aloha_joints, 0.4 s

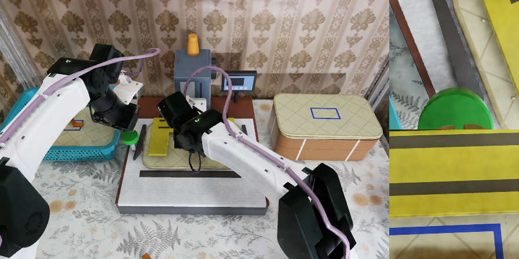R joints 38 139 126 -45 26 32, 501 16 111, 65 -3 -76, -2 -100 3, 51. L joints -15 125 124 -68 3 8, 490 190 168, 34 -13 -93, -35 -94 0, 0. Camera 8 -4 704, 66 3 -75, 2 -100 -2
[-0.262, 2.183, 2.170, -1.186, 0.058, 0.148, 0.00, 0.659, 2.421, 2.205, -0.782, 0.458, 0.561, 0.55]

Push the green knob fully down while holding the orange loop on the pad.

[-0.262, 2.183, 2.169, -1.186, 0.058, 0.148, 0.00, 0.650, 2.428, 2.155, -0.681, 0.429, 0.535, 0.44]
